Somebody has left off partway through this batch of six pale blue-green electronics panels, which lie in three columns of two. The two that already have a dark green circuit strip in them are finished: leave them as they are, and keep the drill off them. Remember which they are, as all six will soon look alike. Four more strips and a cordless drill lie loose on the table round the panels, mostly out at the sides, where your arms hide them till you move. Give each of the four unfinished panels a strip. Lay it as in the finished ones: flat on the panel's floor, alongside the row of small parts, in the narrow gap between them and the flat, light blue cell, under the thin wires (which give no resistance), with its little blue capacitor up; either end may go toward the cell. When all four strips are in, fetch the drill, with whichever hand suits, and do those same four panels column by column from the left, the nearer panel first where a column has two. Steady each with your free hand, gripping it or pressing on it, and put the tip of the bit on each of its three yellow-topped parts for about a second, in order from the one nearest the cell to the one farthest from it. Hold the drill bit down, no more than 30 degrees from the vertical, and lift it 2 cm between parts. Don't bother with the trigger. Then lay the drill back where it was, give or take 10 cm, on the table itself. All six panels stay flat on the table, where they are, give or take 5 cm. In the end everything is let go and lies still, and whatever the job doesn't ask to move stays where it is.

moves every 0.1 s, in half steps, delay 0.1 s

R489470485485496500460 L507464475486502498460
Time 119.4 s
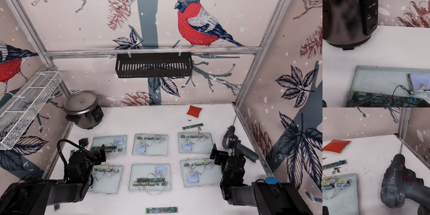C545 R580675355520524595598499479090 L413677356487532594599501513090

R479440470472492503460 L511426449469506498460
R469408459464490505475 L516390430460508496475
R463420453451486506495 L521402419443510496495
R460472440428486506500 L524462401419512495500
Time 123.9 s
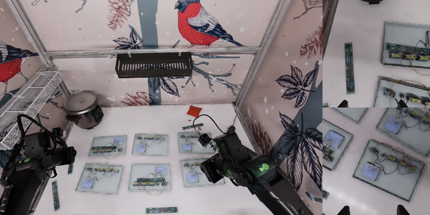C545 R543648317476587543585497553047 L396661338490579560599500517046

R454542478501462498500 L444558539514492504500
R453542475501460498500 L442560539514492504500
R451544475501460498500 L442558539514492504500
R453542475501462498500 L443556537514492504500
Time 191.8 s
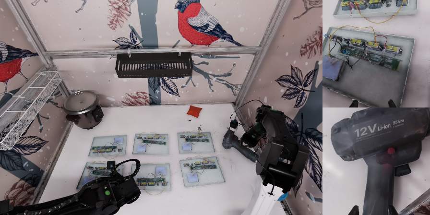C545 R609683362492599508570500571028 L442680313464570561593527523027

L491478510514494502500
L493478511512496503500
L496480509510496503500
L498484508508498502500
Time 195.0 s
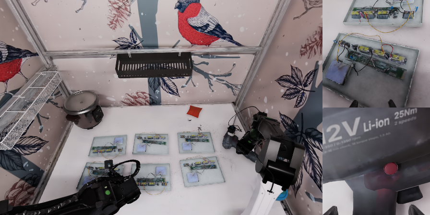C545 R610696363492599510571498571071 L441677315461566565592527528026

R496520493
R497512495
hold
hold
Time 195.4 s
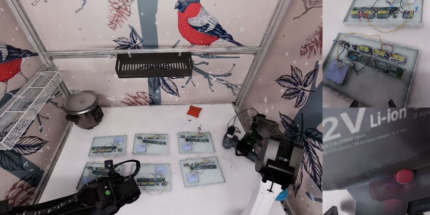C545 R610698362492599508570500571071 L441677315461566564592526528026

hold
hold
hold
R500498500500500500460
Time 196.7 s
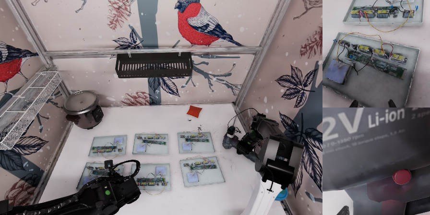C545 R610697360491600503570504571048 L441677314461566564592527528026

R498392514511500499490
R501408527519500499490
R501428529521500499490
R499434527521500499490
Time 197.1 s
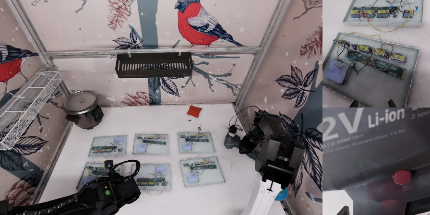C545 R610692358491600498570508571048 L441677314461566564592527528026

R500434531521500497490
R501434535523500498490
R487410534523500498490
R470392527521500499490
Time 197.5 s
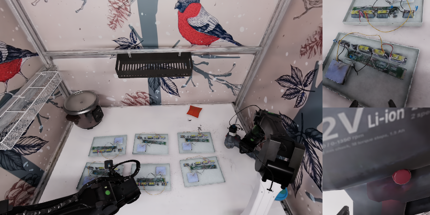C545 R611689360492600500570506571048 L441677314461566564592526528026

R455378515516502500490
R440374509514500502490
R447404505510500503490
R465438501507502504490
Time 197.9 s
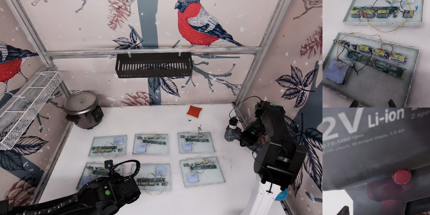C545 R605674362493600505569501572048 L441677314461566564592526528026

R482466499505504503490
R492480500505504503490
R497480505508504502490
R497480510510504501490
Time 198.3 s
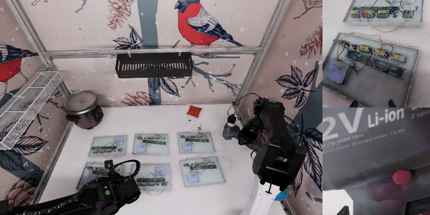C545 R603673361492600503569504572048 L441677314461566564592526528026

R497480510510504501490
R496480509510502501490
R496482507508500500490
R498490506
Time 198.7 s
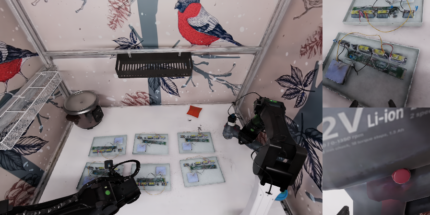C545 R603670361492599506570502571048 L441677314461566564592526528026

R501500504
R501506504
R501508504
R501508502
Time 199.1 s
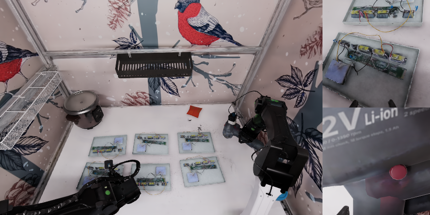C545 R603669362492599508570500571048 L441677314461566564592526528026

R500508500
R500508500
R501508498
R501508498
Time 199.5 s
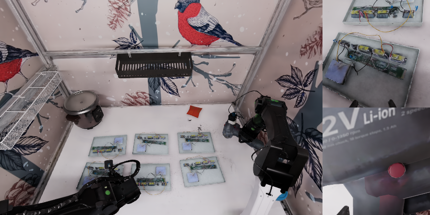C545 R603669362492599508570500571047 L441677314461566564592526528026

R499508498
R473492499498506506490 L500514500500500500474
R446478500501512513490 L500528500500500500474
R419464500504516518490 L500538500500500500491
R422462498504514518490 L501532502
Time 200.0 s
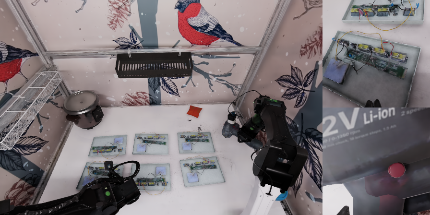C545 R599669363490599508573502568047 L441680314461566564592527528000

R417450495505514520490 L505534503
R417442493507518520490 L507536506
R414440490507520520490 L505542503
R426450491506518518490 L505534503
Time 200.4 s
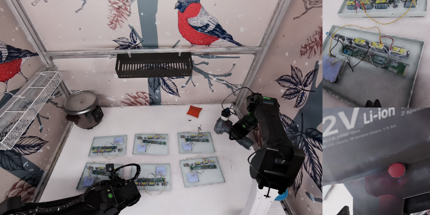C545 R588663363483598512577506563047 L441686314461566564592527528000

R423450488505516522490 L505518503
R420450489504518524490 L505508505
R414448488502520525490 L503504503
R426454491503516521490 L501504502
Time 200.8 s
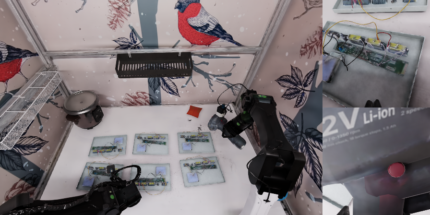C545 R577657361476596514582512557047 L441688314462566565593526528000

R421450488504516524490
R419448485504516526490 L498504499
R413444484505518528490 L498504499
R424450489506514524490
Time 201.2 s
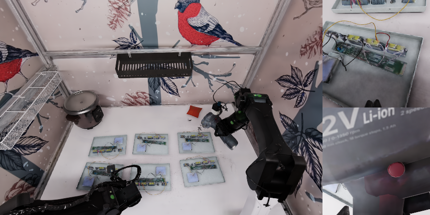C545 R566652359469594515584520550047 L442688315462566565593526528000

R423448488506514526490
R421448488505514528490
R415444486503516530490
R426452491504512526490
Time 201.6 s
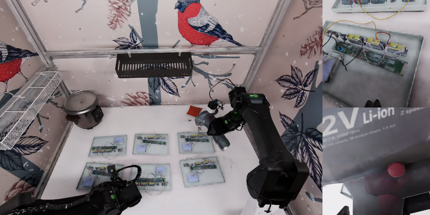C545 R556646355462591516586528543047 L441688314462566565592526528000

R424448490505512528490
R421446486505512530490
R416442482504514532490
R426446491507510529490
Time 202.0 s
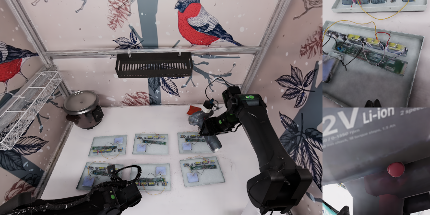C545 R546641350454588515585538535047 L441688314462566565592526528000

R423442494508508531490
R420442496508510533490
R413442494507510535490
R424446499508506533490
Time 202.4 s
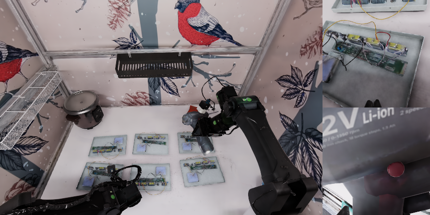C545 R536636344447583515583548528047 L441688314462566565592526528000

R420440498509506536490
R419436500509506536490
R410434495509508537490
R421438500511504536490
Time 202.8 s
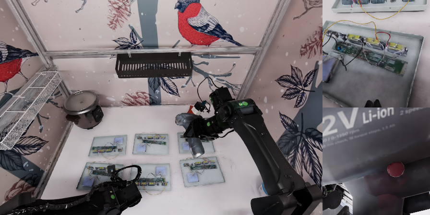C545 R526632339439578514579558520047 L441688314462566565592526528000

R417434503513502538490
R414430506512504540490
R403428508514504543490
R415432511517502539490
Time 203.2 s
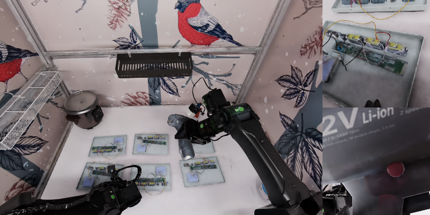C545 R516628334431572512573568512047 L441688314462566565592526528000

R410424514517500539490
R406420519518502542490
R395414520519502544490
R410418522524500541490
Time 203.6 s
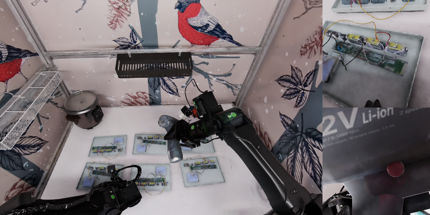C545 R505625331425565510565575505047 L441688314462566565592526528000

R407414523524500543490
R404408529525502546490
R392402528527502548490
R404404529530500545490
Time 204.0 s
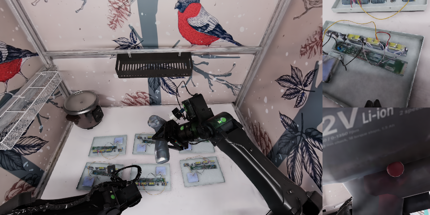C545 R494622328418557508557582498047 L441688314462566565592526528000

R401404532532502545490
R397408537529504547490
R387410539529504549490
R400416544530504545490
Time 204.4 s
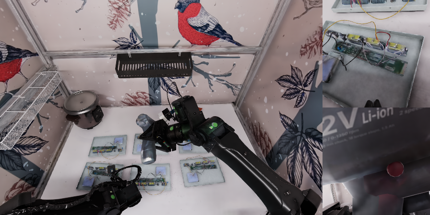C545 R483617325412548506547588495047 L441688314462566565592526528000

R397418546530508545490
R393416545529510547490
R382410540528510551490
R397408537531508549490
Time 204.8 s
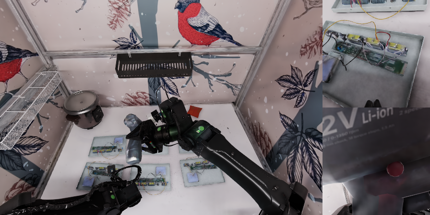C545 R471616324409541504540591490047 L441688314462566565592526528000

R398402533530510551490
R399392531529514555490
R390384525528514561490
R410384528531512556490
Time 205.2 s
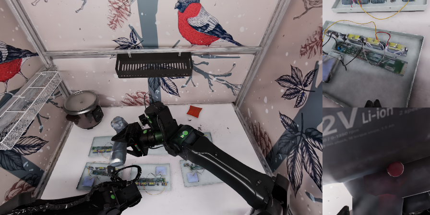C545 R459616321406534502534593483047 L441688314462566565592526528000

R432382532534512552490
R433374528530514558490
R444368533535516557490
R450368532539514556490
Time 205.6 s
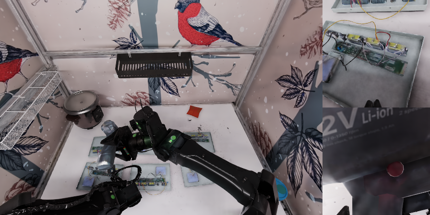C545 R452617320405530501529593477047 L441688314462566565592526528000

R437364519534512559490
R445368521535514555490
R427364512531514562490
R440362515532512558490
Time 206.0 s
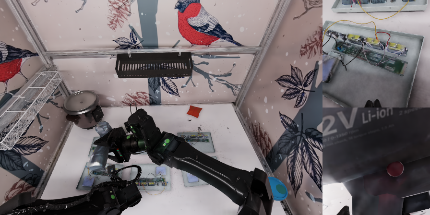C545 R446618318404527500526593474047 L441688314462566565592526528000

R454356525536514559490
R473350532539514556490
R482344539543516557490
R482344537543516557490
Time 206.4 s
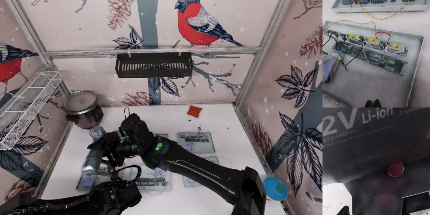C545 R443619316404526499526592472047 L441688314462566565592526528000

R482346537544516555490
R485352533542514554490
R480366522536510551490
R459388498526506552490
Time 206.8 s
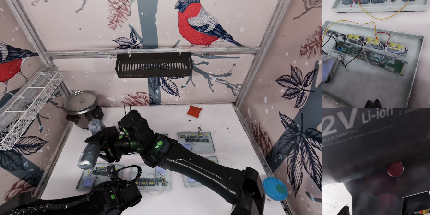C545 R441610319402518506516596477047 L441688314462566565592526528000

R437406473513500553490
R419420452502496554490
R435428454499494549490
R464422472503496544490
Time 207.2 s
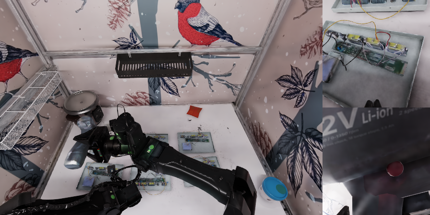C545 R431610314401509504508597475047 L441688314462566565592526528000

R493410494508502541490
R506396508514504543490
R511392513518506544490
R510394511518504542490
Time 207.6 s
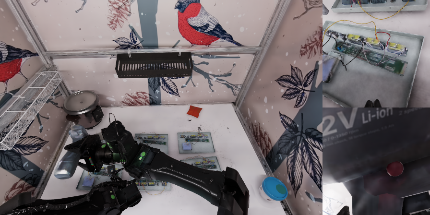C545 R428611311400509502508596472047 L441688314462566565592526528000

R510398509517504539490
R511404507517504538490
R509412504516504535490
R496446507514502526490
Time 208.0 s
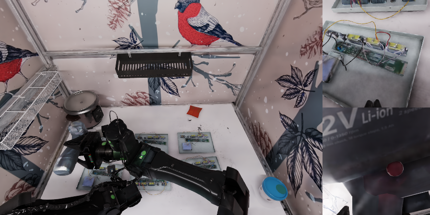C545 R428607313400503504502596474047 L441688314462566565592526528000

R483478510510500519490
R470510513506500510490
R458542518501500502490
R455564521499500498490
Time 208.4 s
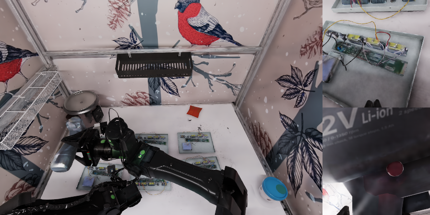C545 R426606314400499505498597475047 L441688314462566565592526528000

R458568520497500495490
R465556516497500495490
R479524509
R484506506
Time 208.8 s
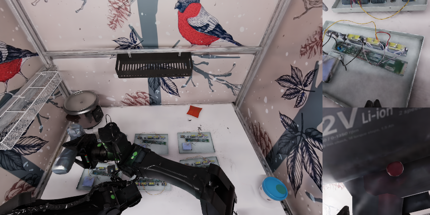C545 R421619317400508505506596471047 L441688314462566565592526528000

R486496505504498507490
R484498504504498507490
R484508506503498505490
R484516506
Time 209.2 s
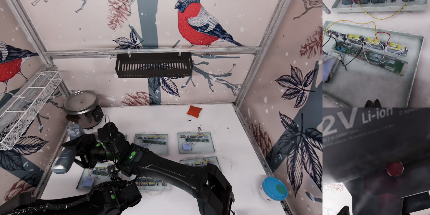C545 R420619317400507505505596471047 L441688314462566565592526528000

R484520506502498501490
R484520506
R484516504
R489508501
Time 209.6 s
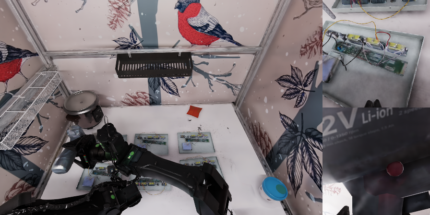C545 R418622318401509505507595470047 L441688314462566565592526528000

R492504500
R492500498
R492500498
R492500498
R494498498
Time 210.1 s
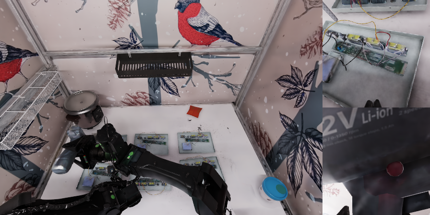C545 R418623319401509505507595470047 L441688314462566565592526528000

R494496498
R496490499503500505490
R499484498504500507490
R499480498504500507490
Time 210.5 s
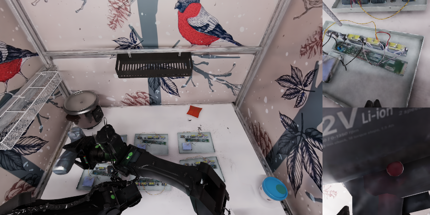C545 R417625319401510505508595470047 L441688314462566565592526528000

R500480500504500507490
R500480500504500507490
R497490503503500505490 L501520504
R494496507 L502534507
R494502509 L504544507
R491512510501502502490 L508538510
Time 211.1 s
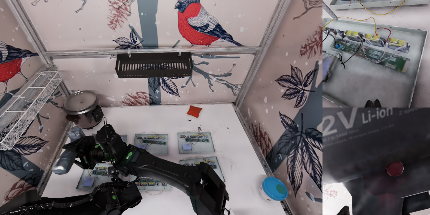C545 R417624319401510505508595470047 L441693314460566563592530527000

R491518512 L512530511504500493500
R493518513500502500490 L512524511504500491500
R495508511 L510516509504500493500
R497496510 L508514508504500493500
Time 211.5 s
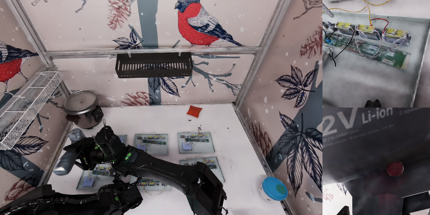C545 R416629320401513505511594469047 L441697315461566564592529527000

R500488508503502505490 L509514506503500495500
R500484506502502507490 L505518505
R500488506503502505490 L503522503
R500488506503500505490 L502524499
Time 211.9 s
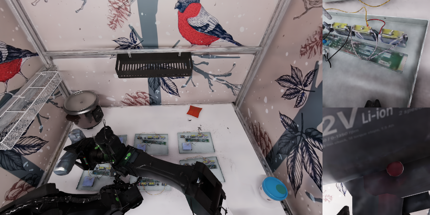C545 R416629320401513505511594469047 L442697316461564566592527528000

R501488504503500505490 L503524497495500495500
R501488504503500505490 L502524492493500496500
R499490504 L503524490491500496500
R498490499 L503524490491500496500
